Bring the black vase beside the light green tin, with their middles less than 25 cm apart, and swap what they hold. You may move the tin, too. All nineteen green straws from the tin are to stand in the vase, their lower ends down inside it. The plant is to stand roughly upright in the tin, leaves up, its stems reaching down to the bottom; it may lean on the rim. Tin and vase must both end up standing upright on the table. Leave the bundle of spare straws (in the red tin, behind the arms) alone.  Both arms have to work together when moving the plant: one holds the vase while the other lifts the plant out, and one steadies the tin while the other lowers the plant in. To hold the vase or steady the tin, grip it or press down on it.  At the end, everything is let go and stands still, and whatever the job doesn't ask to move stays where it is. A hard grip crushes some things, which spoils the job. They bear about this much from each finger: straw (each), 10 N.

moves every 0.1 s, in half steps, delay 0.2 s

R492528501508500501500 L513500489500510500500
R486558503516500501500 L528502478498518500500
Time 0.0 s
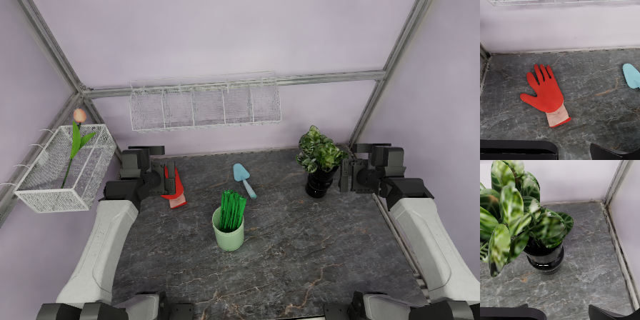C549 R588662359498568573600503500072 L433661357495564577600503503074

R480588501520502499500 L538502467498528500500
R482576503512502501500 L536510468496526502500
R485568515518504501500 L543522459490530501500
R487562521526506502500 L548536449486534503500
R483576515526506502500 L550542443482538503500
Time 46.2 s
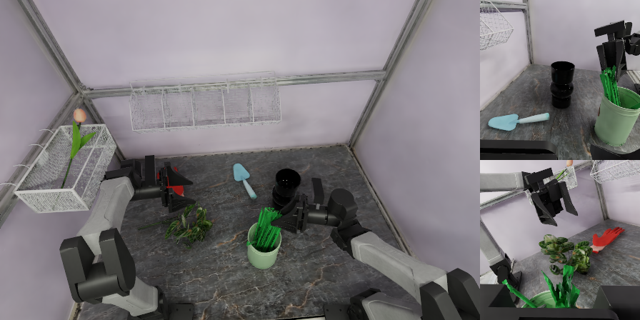C549 R520670332401506515516538591028 L458663351595513528528499404074

R506504496
R506504496
R506504496
R504504496
R502504494
R502506494
R502508494
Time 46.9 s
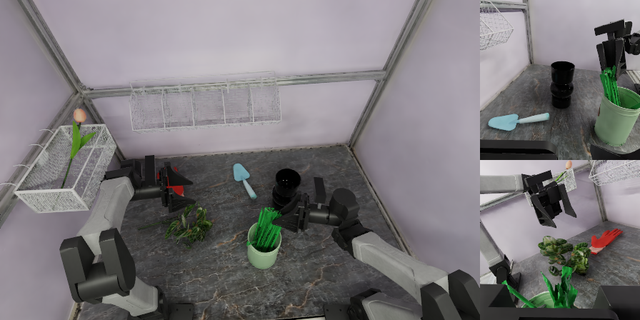C549 R521670332401505515516538591028 L458663351595513528528499404074

R502508496
R500506496
hold
R500502500500500498484
R500502500500500498484
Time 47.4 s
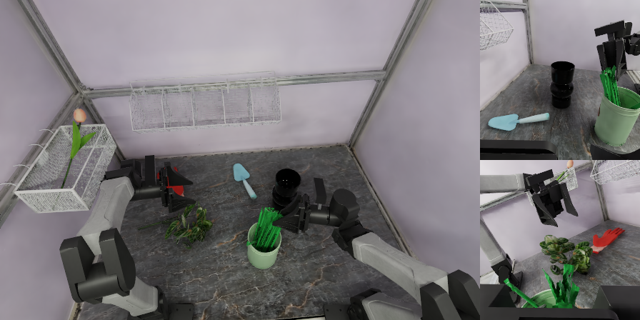C549 R521670331401505514515539591028 L458663351595513528528499404074

R500502500500500498495
hold
hold
hold
hold
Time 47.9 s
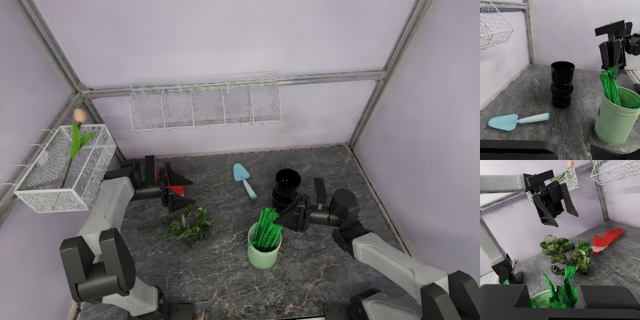C549 R521670331401505514515539591012 L458663351595513528528499404074

hold
hold
hold
hold
hold
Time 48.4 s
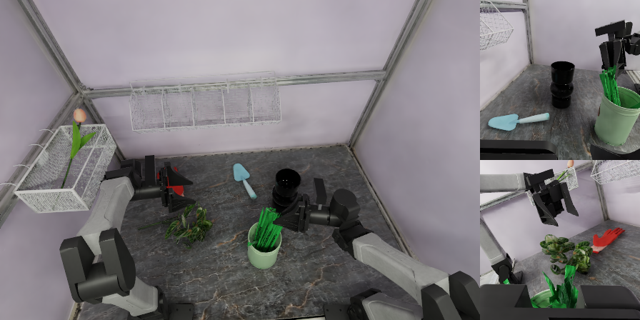C549 R521670331401506514515538591012 L458663351595513528528499404074

hold
hold
hold
R498500502500502500508
R498500502500502500508
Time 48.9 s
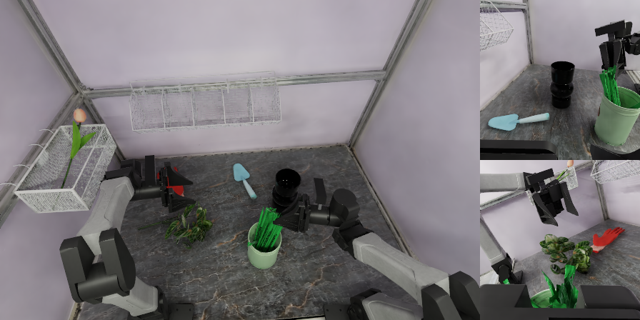C549 R521670331401506514515539591012 L458663351595513528528499404074

R498498502500502502494
R498496504502502502489
R498496504
R498496504
R498496504
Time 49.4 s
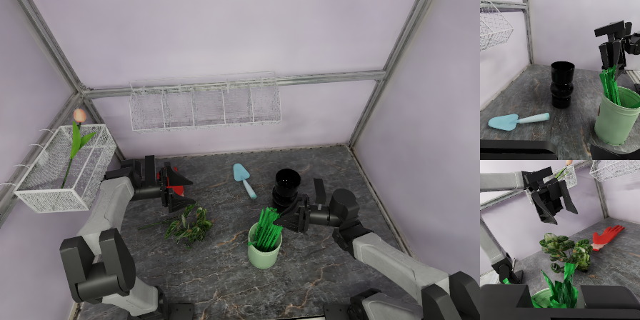C549 R521671331401507514516540590011 L458663351595513528528499404074

R498496502
R498498502
hold
hold
hold
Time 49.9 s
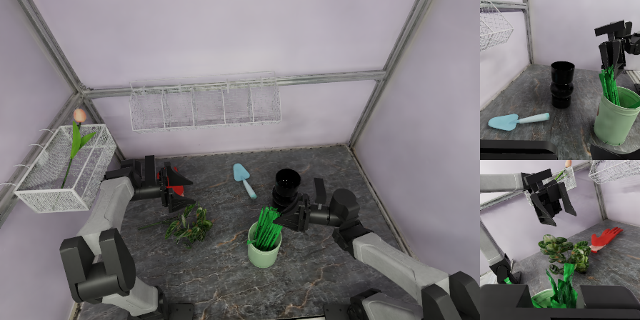C549 R521670332401506515516539591011 L458663351595513528528499404074

R500504496
R500504496
R500504496
R500504496
R500504496
R500504496
R500504496
hold
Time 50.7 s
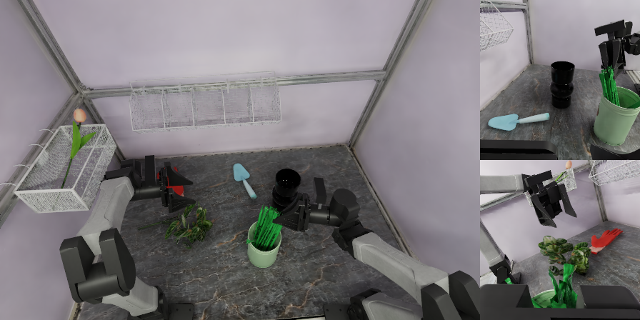C549 R521670332401506515516538591011 L458663351595513528528499404074

hold
R506472504
R509442513
R515408521500500498500
R518378525
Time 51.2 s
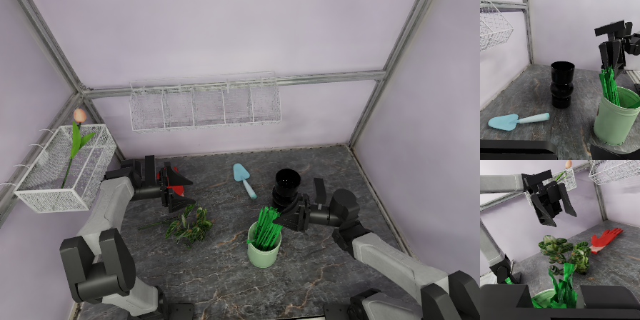C549 R521670332401506515516540590011 L458663351595513528528499404074

R524362524508500499500
R527362520506498496500
R523366518507500492500
R519368517507500488500
R507374520509504483500
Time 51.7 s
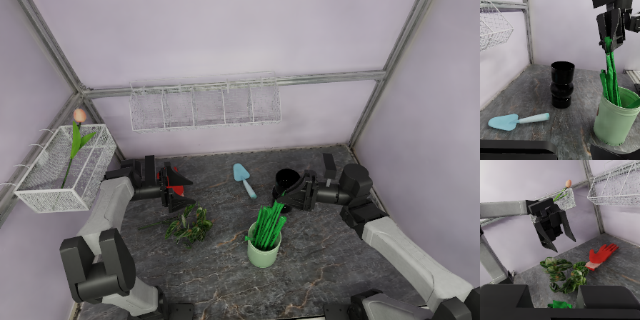C549 R523643339402505517518535592011 L458663351595513528528499404074

R498386526509506479500
R485408541512512473500
R474428554516514469500
R474468558514516471500
R484500553510516473500
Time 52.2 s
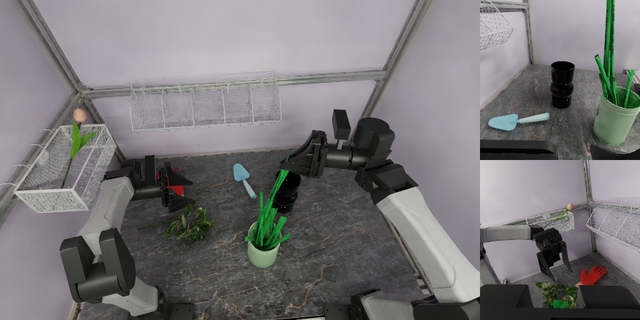C549 R520613346402509520521519596011 L458663351595513528528499404074

R493518544506514476500
R496512536507512480500
R498500528509510487500
R501494520511508489500
R501488518511506491500
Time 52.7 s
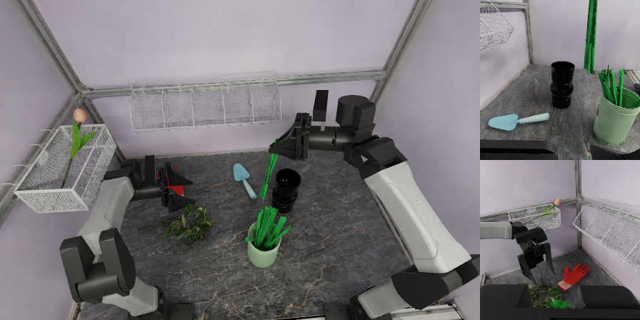C549 R515614355405519526529513595011 L458663351595513528528499404074

R499488518511504491500
R499490518509504491500
R499494518509504491500
R501496512507504492500
R504498506504502494500
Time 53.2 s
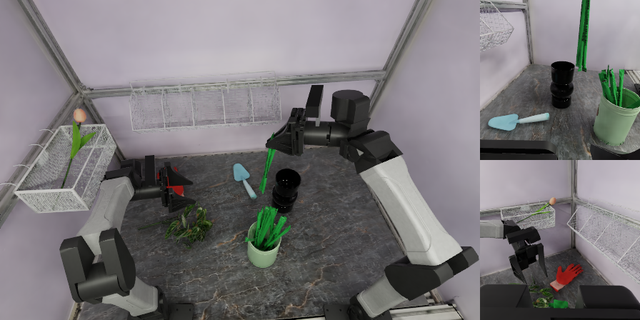C549 R514612358407521529531508595011 L458663351595513528528499404074

R506496502504502494500
R506494502504502496500
R506492502504502496500
R506494500504502496500
R504494500
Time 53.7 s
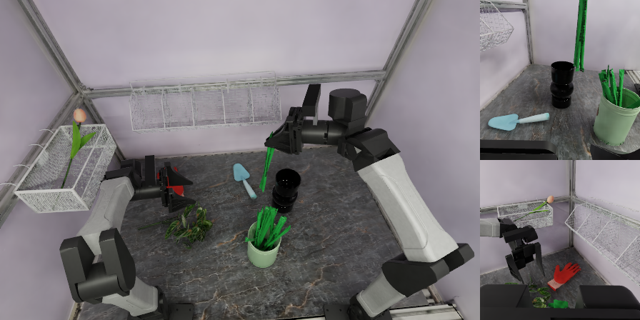C549 R513612359407522530532507594011 L458663351595513528528499404074

hold
hold
hold
hold
hold
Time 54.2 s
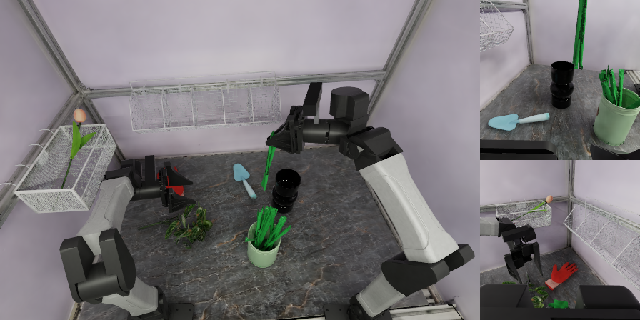C549 R514611359408523531533505594011 L458663351595513528528499404074

hold
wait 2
R523498516
R544496533
R565498546
R577502553
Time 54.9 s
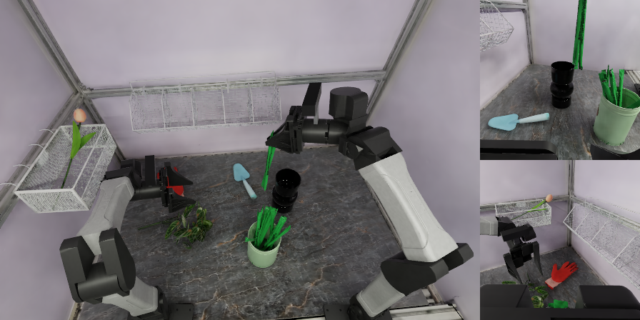C549 R515611361408523532533504594011 L458663351595513528528499404074

R560508534498492500500
R554508526498490502500
R556508526496488502500
R551504521498490502500
R547526519498492502500
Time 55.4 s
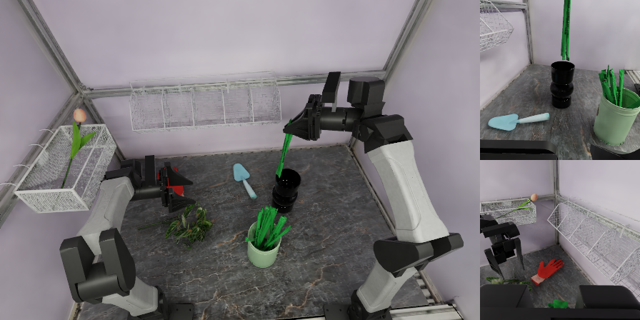C549 R528611372409523535536503593011 L458663351595513528528499404074

R536556508496490502500
R520580501496490502500
R512576497504492502500
R509544493514494505500
R505524492524496506500
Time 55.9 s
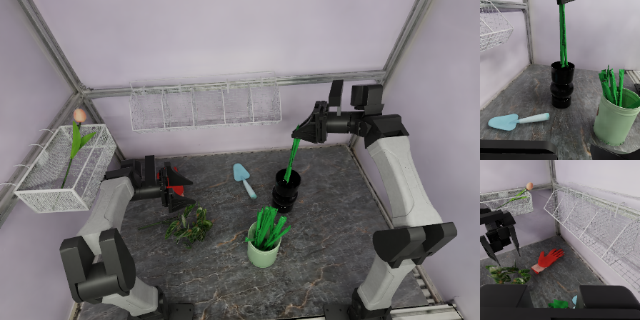C549 R536628377409529530534514593011 L458663351595513528528499404074

R504522494528496506500
R506510494526496506500
R506518500522498505500
R504524500522498505500
R504538496520498505500
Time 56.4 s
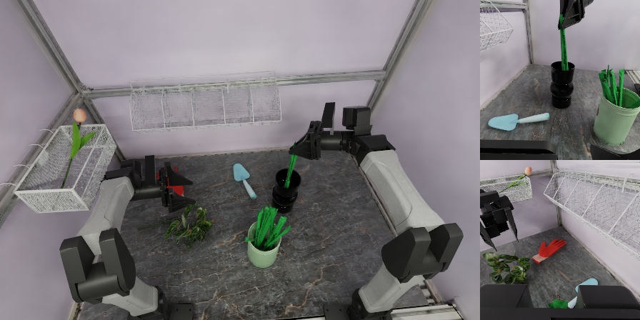C549 R536640377409528529534512593011 L458663351595513528528499404074

R504544496518498505500
R504544498518498505500
R504542498518498505500
R506530496518498505500
R506518496520498505500
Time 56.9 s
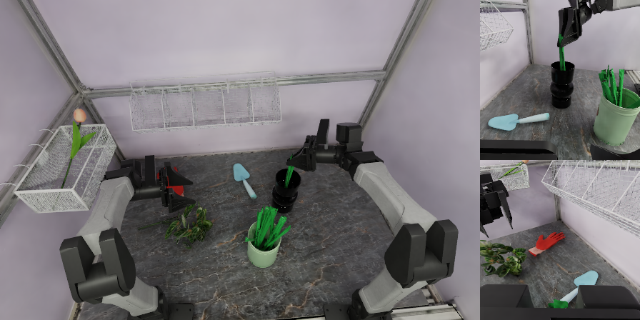C549 R536657377409528529534512593011 L458663351595513528528499404074

R504496496520498505500
R504482496518498505500
R504472496516498505513
R507474492514498505513
R507476490512498505508
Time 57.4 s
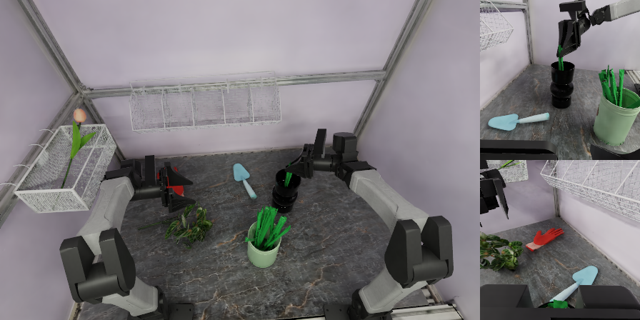C549 R536662377408526530534509594013 L458663351595513528528499404074

R507478488510498505500
R505480490508498505500
R504488494
R502498498
R500506498
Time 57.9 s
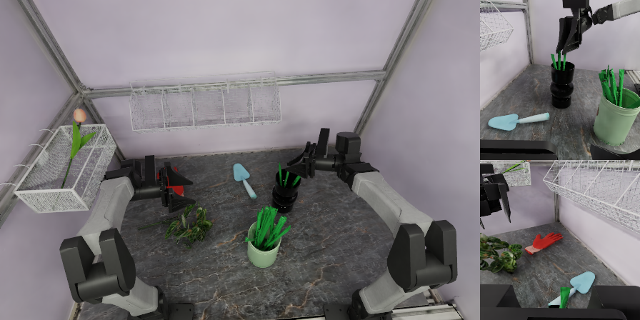C549 R536658376408523531533503594023 L458663351595513528528499404074

R500506498
R500504500
R500504500
hold
hold
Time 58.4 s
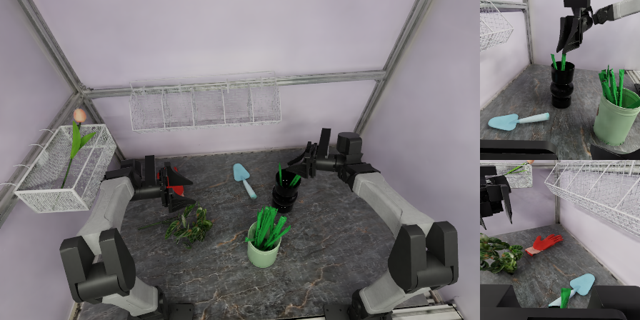C549 R536659376407522531532503595023 L458663351595513528528499404074

R506490498
R510476497
R525446490
R537416484
R554390476
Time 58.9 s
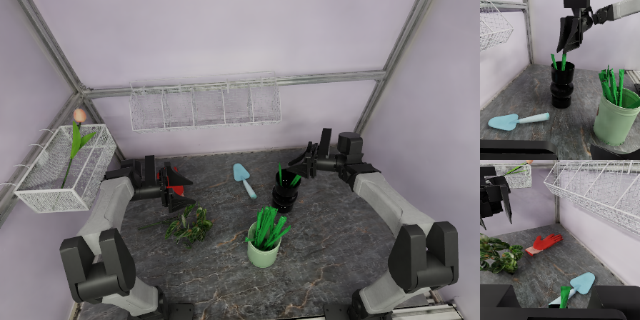C549 R538658376408523531533506594023 L458663351595513528528499404074

R563384464
R543428433496498504509
R516476409487498507508
R496510410481496509505
R484528415477498512505
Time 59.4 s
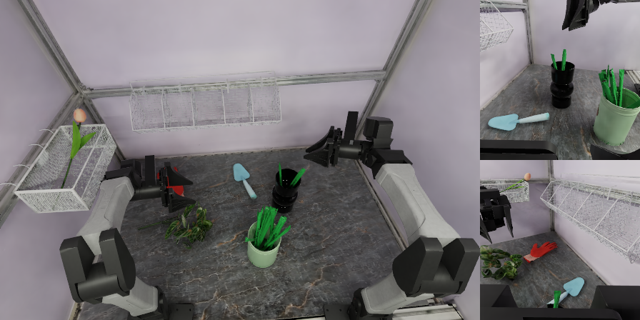C549 R549640373408520535536503593029 L458663351595513528528499404074

R481532425477502514505
R477536420479504515500
R482512445489504511500
R479504448495504512506
R478508446495506514506
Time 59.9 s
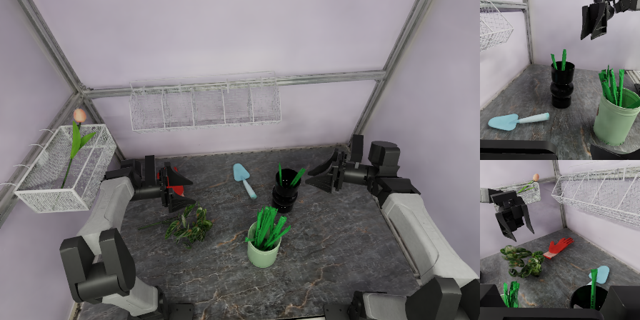C549 R547648353407518533536521591037 L458663351595513528528499404074

R477524432489508515500
R481514453491506511500
R483508459493508512506
R483512455491510511506
R480526437487510513500
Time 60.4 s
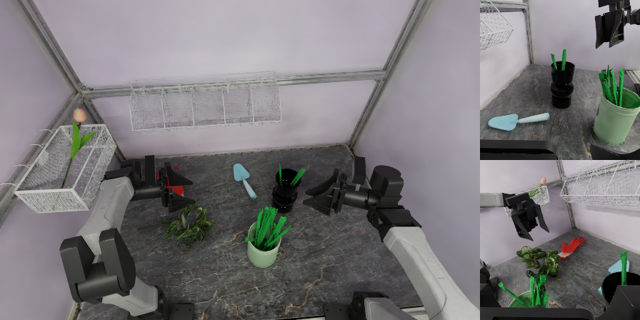C549 R543652341407512534536529589043 L458663351595513528528499404074

R483516453489510511500
R483520459489510511505
R482526465489512511505
R483536461487512511500
R488522477489510507500
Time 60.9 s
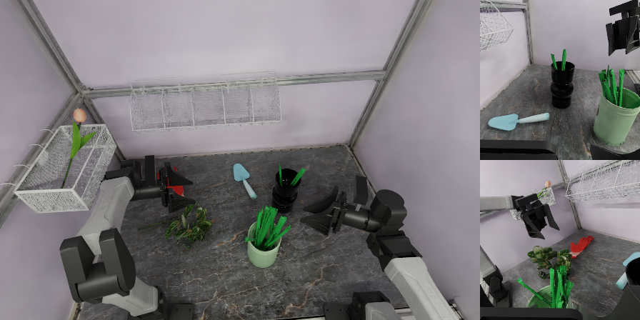C549 R540657328407507535535537586051 L458663351595513528528499404074

R490518499494510506500
R489522511498508504500
R487534511498508502500
R489528511498506500500
R491518513502506500500
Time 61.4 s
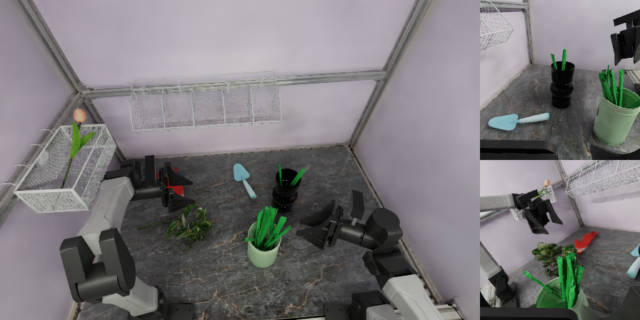C549 R537664322407506537536544582053 L458663351595513528528499404074

R493512514504506500500
R491518511
R491520511
R493520512
R495514512
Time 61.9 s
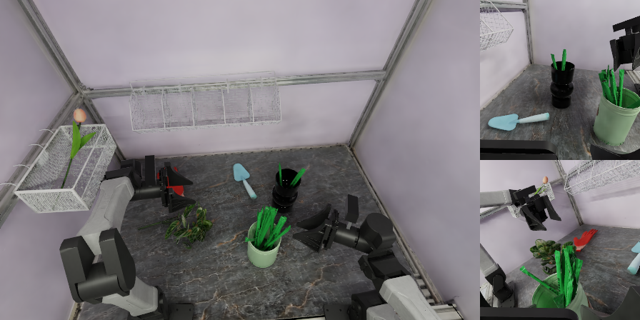C549 R536667322407505537536543583053 L458663351595513528528499404074

R495508510
R495506510
R497506510
R497506510
R497508508
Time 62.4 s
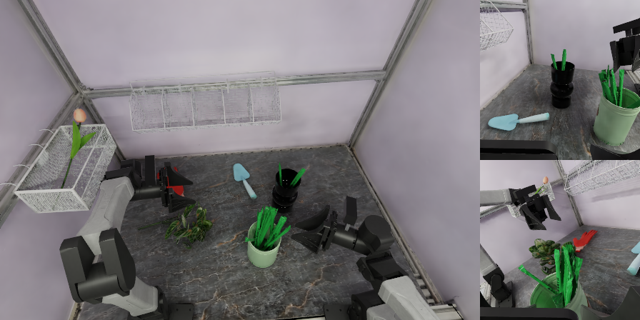C549 R535668322408504538536542583053 L458663351595513528528499404074

R498508506
R500504504
hold
hold
hold
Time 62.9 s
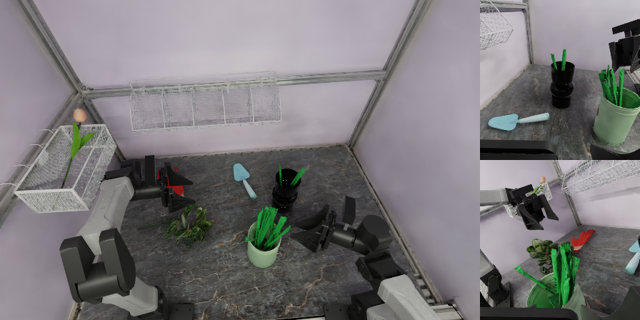C549 R535669323408505539538543582053 L458663351595513528528499404074

hold
R481506509
R465510516
R467510516
R472502522
R478494525504508502500
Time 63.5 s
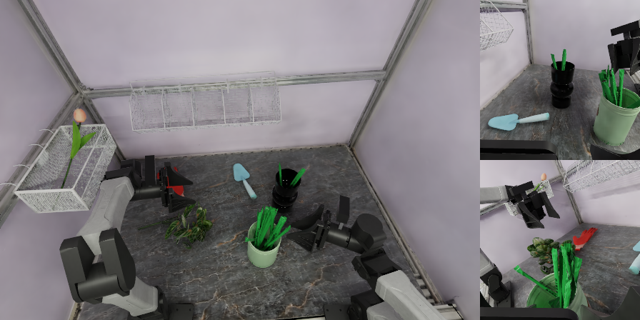C549 R530672324407507537536545582053 L458663351595513528528499404074

R474488522506506504500
R483486519504504504500
R487482517506504504500
R487480517506504502500
R483480515506502502500
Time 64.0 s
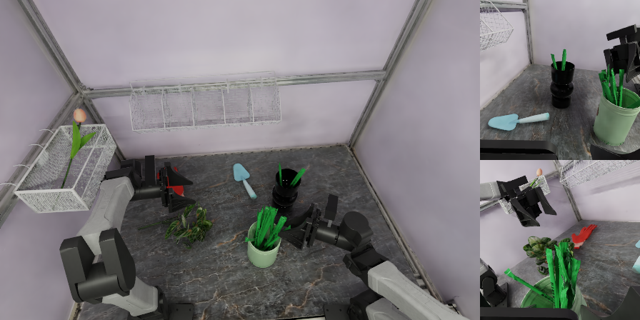C549 R527674326408508538537546581053 L458663351595513528528499404074

R481480515
R483474517506502502500
R483470517508502505500
R489466517508502505500
R491466515508502505500
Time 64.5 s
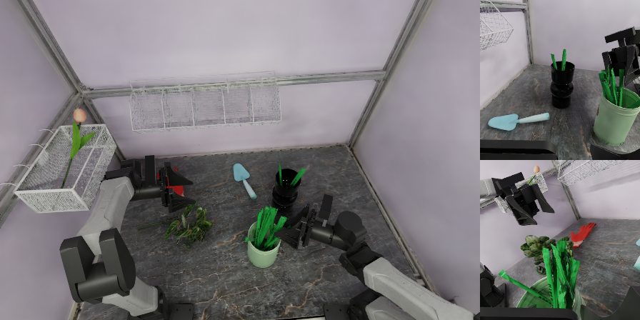C549 R524676327408509539538546580053 L458663351595513528528499404074

R495466512508502505500
R495468512508500505500
R495470510508500505500
R495470510508500505500
R496474506506500502500
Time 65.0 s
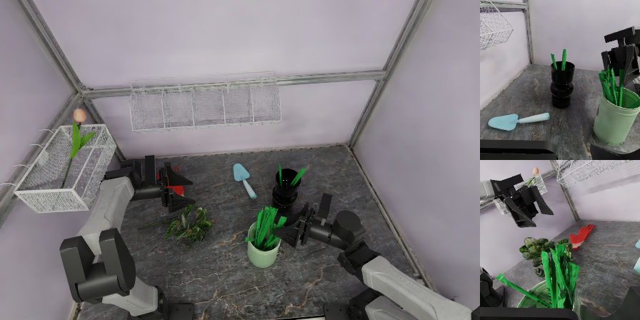C549 R523675328409508540539546580053 L458663351595513528528499404074

R498484504
R500494500
hold
R500504498
R500504498
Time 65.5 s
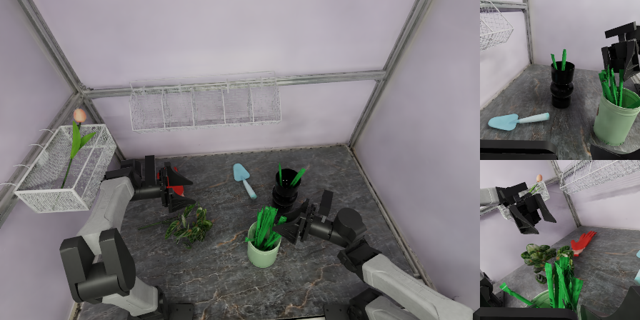C549 R522671329408505540538544581053 L458663351595513528528499404074

R500504498
R500504498
R502504498
R502504498
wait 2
R500500500500500500460
R500500500502500500460
R500500500502500500472
R500502500500500500494
